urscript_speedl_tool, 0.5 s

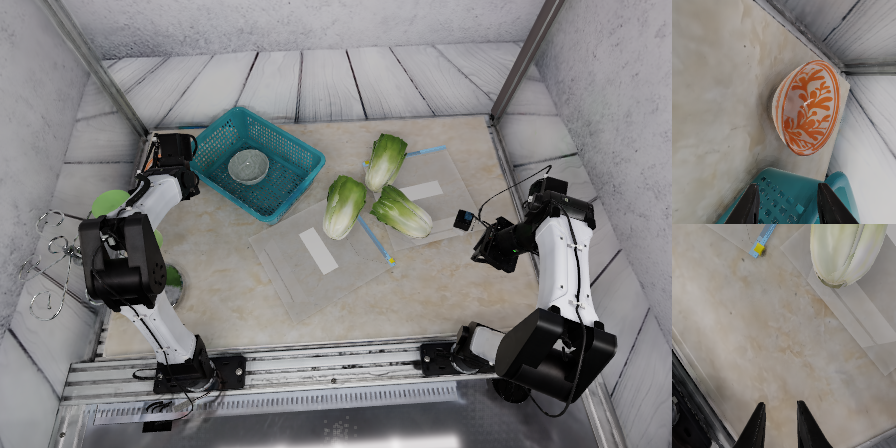R 319 747 316, -30 94 14, 44 0 90, 23. L -424 800 553, -46 73 51, -32 -67 67, 36. Camera 912, 0 89 46, 100 0 0

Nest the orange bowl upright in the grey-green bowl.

speedl(in_tool([0.000, 0.000, 0.000, 0.00, 0.00, 0.00]), a=5) # right
rq_move(192) # right
speedl(in_tool([0.002, -0.006, 0.012, 0.00, 0.01, -0.06]), a=5) # left
rq_move(159) # left
